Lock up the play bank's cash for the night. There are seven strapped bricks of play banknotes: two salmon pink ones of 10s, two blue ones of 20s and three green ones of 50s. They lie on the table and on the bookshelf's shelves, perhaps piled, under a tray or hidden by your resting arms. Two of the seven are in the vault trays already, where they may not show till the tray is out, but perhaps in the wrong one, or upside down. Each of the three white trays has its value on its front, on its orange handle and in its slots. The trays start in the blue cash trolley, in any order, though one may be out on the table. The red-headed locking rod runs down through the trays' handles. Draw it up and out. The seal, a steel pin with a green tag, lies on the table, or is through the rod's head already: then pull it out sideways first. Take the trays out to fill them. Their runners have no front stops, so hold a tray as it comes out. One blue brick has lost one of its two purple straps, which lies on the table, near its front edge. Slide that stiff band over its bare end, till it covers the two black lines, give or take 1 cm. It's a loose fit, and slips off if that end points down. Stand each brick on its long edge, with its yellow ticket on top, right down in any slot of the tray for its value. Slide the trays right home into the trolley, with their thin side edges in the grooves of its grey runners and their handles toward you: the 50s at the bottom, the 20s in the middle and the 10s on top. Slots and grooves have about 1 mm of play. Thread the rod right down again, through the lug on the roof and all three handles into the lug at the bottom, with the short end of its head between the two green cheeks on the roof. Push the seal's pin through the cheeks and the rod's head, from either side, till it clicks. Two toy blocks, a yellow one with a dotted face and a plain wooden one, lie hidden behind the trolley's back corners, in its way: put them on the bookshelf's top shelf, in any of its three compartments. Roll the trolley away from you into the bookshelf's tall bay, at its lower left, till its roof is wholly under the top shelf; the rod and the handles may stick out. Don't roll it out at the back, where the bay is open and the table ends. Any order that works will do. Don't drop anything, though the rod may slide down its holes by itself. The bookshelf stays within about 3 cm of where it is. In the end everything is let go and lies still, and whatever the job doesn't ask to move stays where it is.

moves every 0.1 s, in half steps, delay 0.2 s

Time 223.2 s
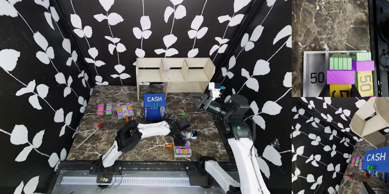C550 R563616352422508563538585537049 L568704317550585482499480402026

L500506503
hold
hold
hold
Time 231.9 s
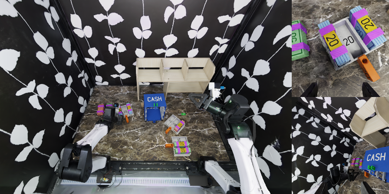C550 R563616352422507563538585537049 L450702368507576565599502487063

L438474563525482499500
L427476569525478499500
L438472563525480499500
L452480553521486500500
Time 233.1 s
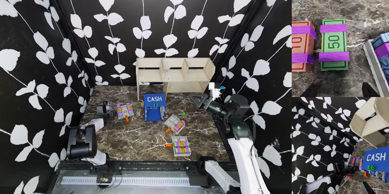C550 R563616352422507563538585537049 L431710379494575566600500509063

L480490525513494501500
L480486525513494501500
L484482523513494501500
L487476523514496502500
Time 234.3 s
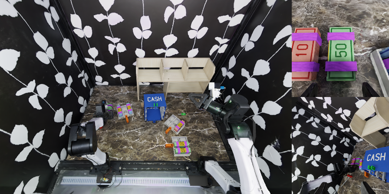C550 R563616352422507563538585537049 L427710383492572569599499512063

hold
hold
L502510515503500500500
L500516530506500500500
L501520538507500498500
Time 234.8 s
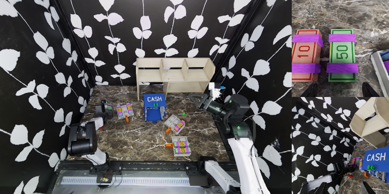C550 R563616352422507563538585537049 L427710383492571570599499512063

L503512532507500498500
L503506527
L504506522504500498500
L505512518
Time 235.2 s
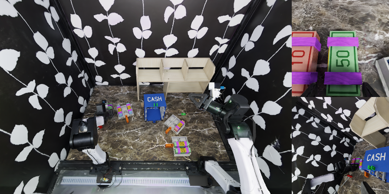C550 R563616352422507563538585537049 L426713387492571570599499513063

L505514512
L505514510497502500500
L506516508
L506518508
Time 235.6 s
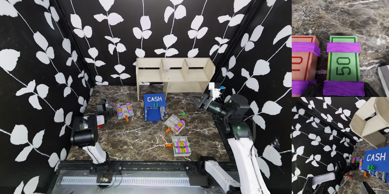C550 R563616352422507563538585537049 L426715390492570571599498514063

L506520505496502499500
L506514503
L506508503
L507506501
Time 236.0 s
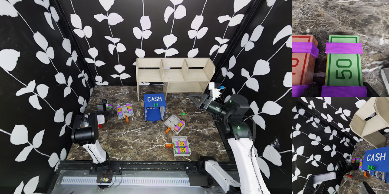C550 R563616352422507563538585537049 L426717391492571570599498514063

L507508498
L507508498
L508508497
L507508498
L506506497
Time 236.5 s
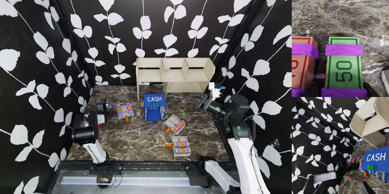C550 R563616352422507563538585537049 L426716391492570570599498514063

L503504497
L504502498
hold
hold
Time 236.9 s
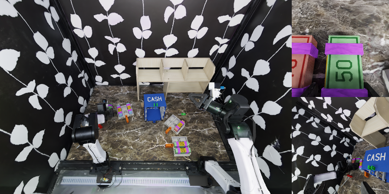C550 R563616352422507563538585537049 L426717391492571570599498514063

hold
L501502499500500500472
L501502499500500500472
L500500500500500500485
L499500499500500500485
L499500499500500500485
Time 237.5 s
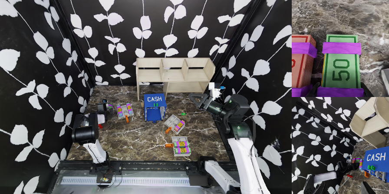C550 R563616352422507563538585537049 L426717391492571570599498513051

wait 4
R491520489509490490507 L503474494500502503490
R483540477516478479507 L504446490500504506490
R480560474518470471500 L514436464504512514490
R482572473518466468500 L521428447511520524490
R483568474514468472500 L523438442516522528490
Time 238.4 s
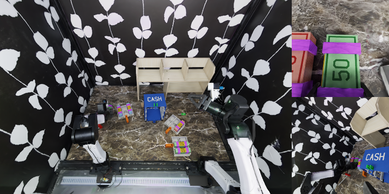C550 R562618351421509560541581542055 L427716389492573568599498513051

R485570478511470473500 L523458432511524529490
R486570479510470474500 L522464431513522531490
R488574481509472473500 L523460427514524532490
R491558481505476480500 L514462448514518526490
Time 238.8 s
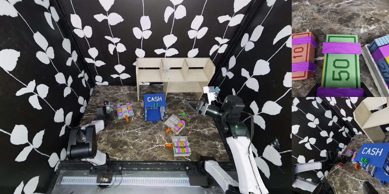C550 R560625348415515551546570555055 L431708379494568573600507501051

R489556476506474478500 L515464451514516526490
R489552474510472477500 L518472444513516528490
R489550474513472477500 L523480432510516528490
R486554471514466472500 L529470435514518535490
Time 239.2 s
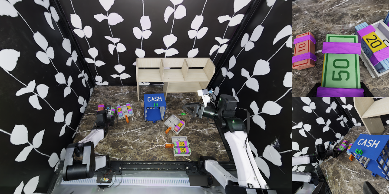C550 R559634348413525542548563561055 L436704369495563577598518492051

R483558465517460469500 L535466440519518539490
R486542471513468477500 L522476458514512532490
R486550468513466474500 L525476466517510532490
R487556469514464470500 L531474472523510534490
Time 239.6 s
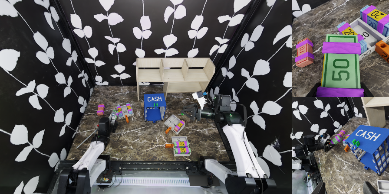C550 R557641348412535533548551571055 L444699358498555583592533480051

R486564474517462464500 L552472472526518537490
R487570475517462464500 L558462477532518537490
R492554476513470471500 L531462493528506528490
R493550478511472473500 L534462498530506524490
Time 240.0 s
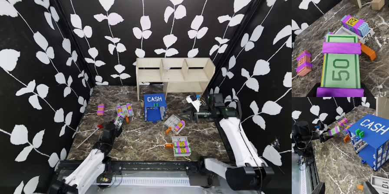C550 R554649346414546522542538582055 L455697352503547588583548471051

R493550481511472473500 L540460501532508521490
R492546482509474475500 L543458504532508518490
R492550479509472473500 L554456500532514518490
R492556476507472471500 L558454498533514517490
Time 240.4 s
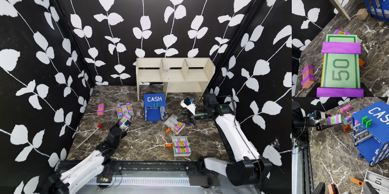C550 R552657345419557515535526590055 L464695350509539591571562466051

R493550475504474474500 L550456499530512514490
R495556476503474473500 L555460496530514514490
R495562476504472471500 L559460494531516517490
R495558476502476474500 L548462495528512514490
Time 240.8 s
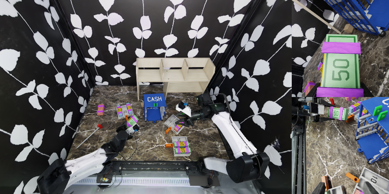C550 R550663344426566510526515595055 L476694348518534592558573462051

R497564476503474473500 L558460493528516514490
R497568476504474469500 L562460491528516514490
R497562476503476473500 L555460496526514510490
R491562468497474476500 L563456495527516511490
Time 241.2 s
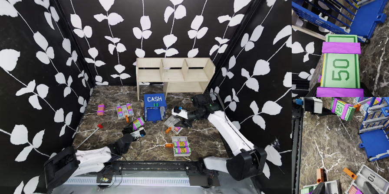C550 R548669343434575506516506599055 L486696345526531591541582461051

R487564461493474478500 L572446498530518511490
R487556461492478482500 L559448500526512507490
R496540469489486488500 L566452495525516509490
R505524477491494492500 L570456494526518513490
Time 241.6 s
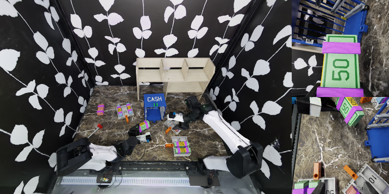C550 R545677340443582501504501600055 L496698342535529589523590462051

R505518480491496495500 L558462496523514510490
R503516479490496496500 L565466491522518514490
R502516477490496496500 L570466491523522516490
R503516476489496498500 L563468493519518512490
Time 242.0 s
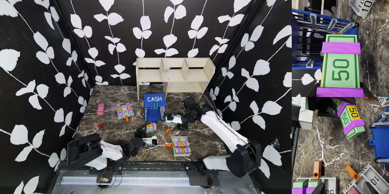C550 R544679340445584500501500600055 L506698339542527587507594467051

R503514476489498498500 L570470488520522513490
R503510481491498498500 L577468486521526516490
R501504487493498499500 L566468490519520512490
R498500493 L566470490519522512490
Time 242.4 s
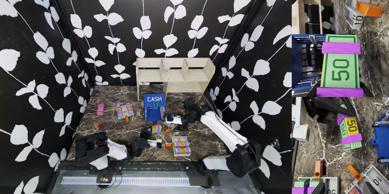C550 R545680338446584498500502600055 L515698337548527583492596473051

L559476489518520513490
L562480488516522515490
R497496500 L549476490513516509490
R499496501 L541476494512514505490
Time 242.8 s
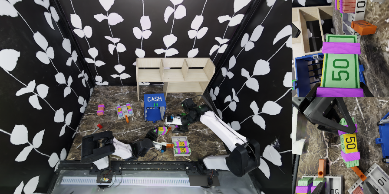C550 R545681337447585496500505600055 L524697336555527579479596482051

R499496501 L534478495510512504490
R499496501 L532480497510510504490
R499496501 L531478496509510502490
R499496501 L530478497507508501490
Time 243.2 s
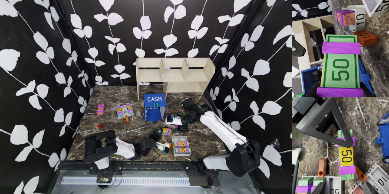C550 R545681337447585495499505600055 L530696335559527576472595488051

R499496501 L527478497507508501490
R499496501 L527480497506508500490
L527480497506508500490
L521480498506506497490
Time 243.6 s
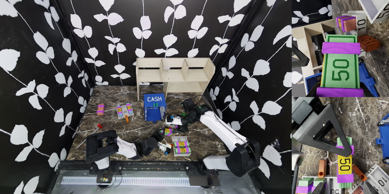C550 R545681337447584495499505600055 L533695334561527574469595491051

L515482498506504497490
L511482499504502496490
L510480501503500494490
L509480502503500494490
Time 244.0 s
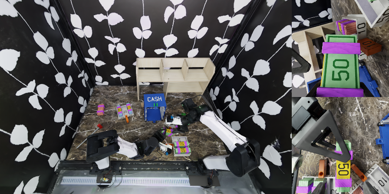C550 R545681337447584495499505600055 L535695334563528573467594493051

L509480502504500493490
L507482501503500494490
L506484500503500494490
L504486501503500494490
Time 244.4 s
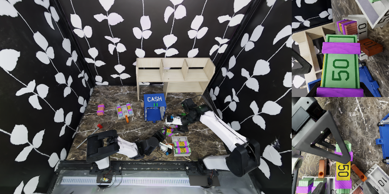C550 R545681337446584495499505600055 L535695334563527573466594494051

L501488501
L500492503
L499496501
hold
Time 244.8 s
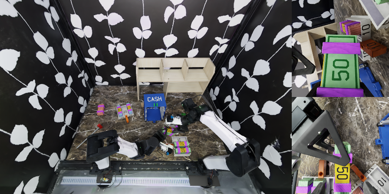C550 R545681337446584495499505600055 L536694334564526573468595494051

hold
hold
hold
hold
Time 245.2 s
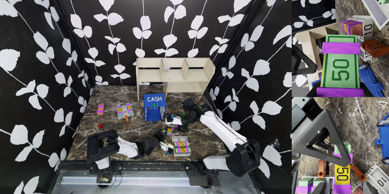C550 R545681337446584495499505600055 L536693334564525573469595495051

R490512508504500504500
R482522514507500507500
R475530515507500507500
R482530508503502506500
R486528504
R489530498496502502500
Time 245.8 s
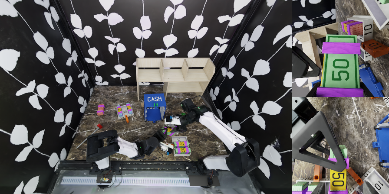C550 R542682339444583498498501600055 L536693334564525573469595495051

R491532492493502499500
R492530490493502499500
R494532489491500498500
R496534486490500496500
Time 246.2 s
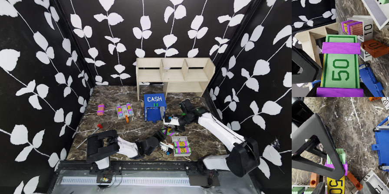C550 R541684339443582499499500600055 L536693334564525573469595495051

R496536483490500496500
R498536485490500496500
R499532489491500495500
R501526493493500496500
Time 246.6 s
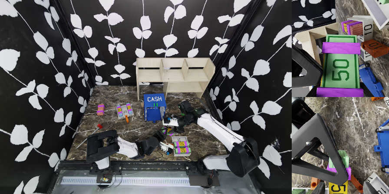C550 R540686338443582498498501600055 L536693334564525573469595495051

R503524494493502496500
R503524494493502496500
R503524494493502496500
R503522494493500496500
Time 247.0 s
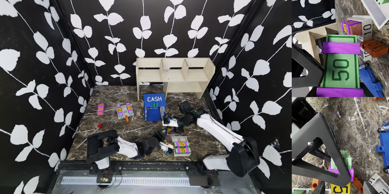C550 R539686337443582498498501600055 L536693334564525573469595495051

R501514496
R501506499
hold
hold
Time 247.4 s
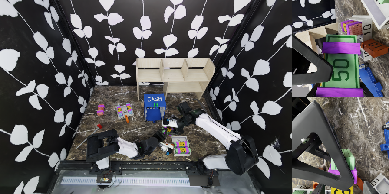C550 R539689337444583495498505600055 L536693334564525573469595495051

R501500499500500500460
R501500499500500500460
R501500499500500500473
R501500501501500499485
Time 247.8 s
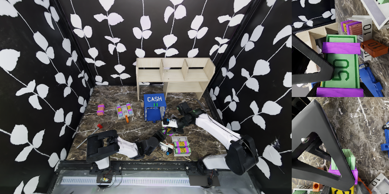C550 R539689337445583495498505600036 L536693334564525573469595495051

R501500501501500499485
R501500501501500499485
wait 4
L500500500500500500524
L500500500500500500524
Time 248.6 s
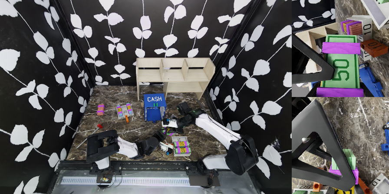C550 R539689337444583495498505600026 L536693334564525573469595495051

L500500500500500500518
hold
R499496499
R497496497
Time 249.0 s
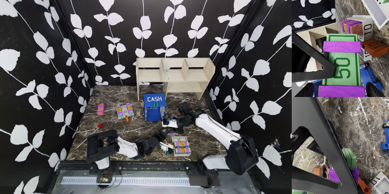C550 R540690337446584495498505600026 L536693334564525573469595495074

R499496499
R499496499
L476496481499496501500
L453492466497492500500
L450492466496492502500
R525506487495500488490 L445494477491486492500
R553516478490500472490 L438500488485482484500
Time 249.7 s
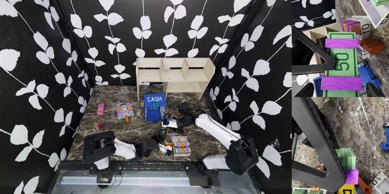C550 R540690337446584495498505600026 L533691330564524573470595495074

R553516478490500472490 L446510491487484488500
R566512481491500462490 L440510510483480480500
R577510486492500455490 L436508529480474468500
R586508491492500449490 L421518539477470466505
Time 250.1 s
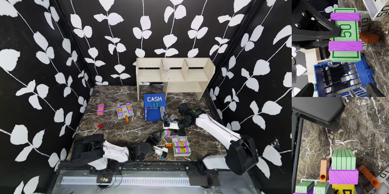C550 R543692334452587491498510600026 L526690327562523575476597491074

R592512491489502447490 L416516545474466463505
R570512494489502458490 L442504531481474470500
R559514497491502465490 L442502531483474468500
R552512502494500471490 L437508534481472467500
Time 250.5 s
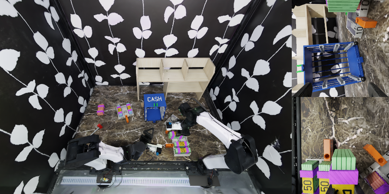C550 R554694332472595487502514599026 L514693331555524580491597478079

R541508505496500478490 L445512531483476474500
R530526503496500483490 L442514531482476473500
R523544499495500488490 L438516533480476471500
R518542498495500490490 L447518525482480478500
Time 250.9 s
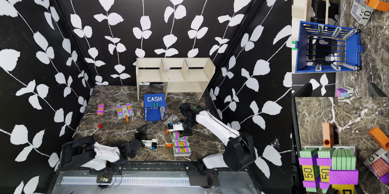C550 R559696332483597485505516599026 L505693336547523585507595470079

R515532498495500490490 L446522524479480478500
R513514504498500493490 L443528524476480476500
R513510504500500494490 L450530520479484481500
R513510501497500494490 L444534520478484480500
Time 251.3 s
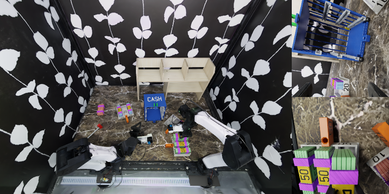C550 R560700331485597483505518598026 L498693341540523589521592466079

R513510501497500494490 L442536523475482477500
R510508498497500494490 L425534532472476472500
R507506498 L425534532470476468500
R506502497 L428538529469478466500
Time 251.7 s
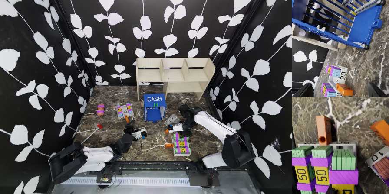C550 R561701332486598484506517598026 L486695347530526592539584463079

R503502497 L429542528469480466500
R501502496 L457538512475488474500
L460536512475490474500
L453534517474486472500
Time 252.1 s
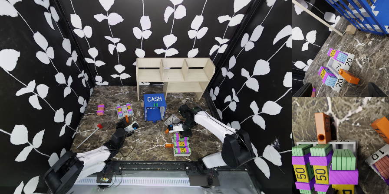C550 R562701332488598484506517598026 L474696353520530593557573464079

L456528516479486476500
L454522521480486474500
L453520525480486471500
L456516525482486475500
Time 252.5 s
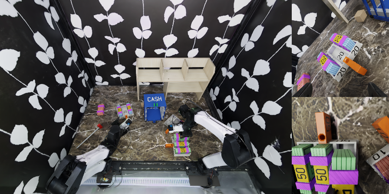C550 R562702332488598483506518598026 L463700357513537592571561465079

L456514528482484473500
L452514529481484470500
L455514526483484474500
L452516527482482473500
